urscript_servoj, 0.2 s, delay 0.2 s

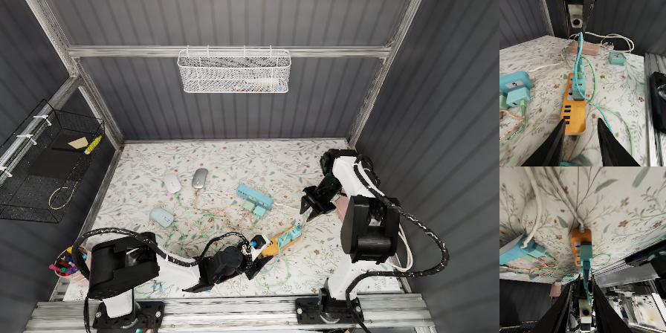R joints -4 101 81 -86 -23 51, 263 -259 139, -24 41 -88, -85 -52 -1, 32. L joints -73 106 36 46 -12 -6, 164 -117 75, 46 -80 -39, -87 -50 1, 45. Camera -124 -63 885, 63 -1 -78, -2 -100 0
servoj([-0.0785, 1.7669, 1.4179, -1.4949, -0.3938, 0.8962]) # right
rq_move(171) # right
servoj([-1.2693, 1.8444, 0.6342, 0.8079, -0.2073, -0.1014]) # left
rq_move(135) # left

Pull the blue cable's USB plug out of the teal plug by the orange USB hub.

servoj([-0.0856, 1.7683, 1.4031, -1.5132, -0.4012, 0.8860]) # right
servoj([-1.2640, 1.8521, 0.6279, 0.8483, -0.2166, -0.0876]) # left
rq_move(138) # left
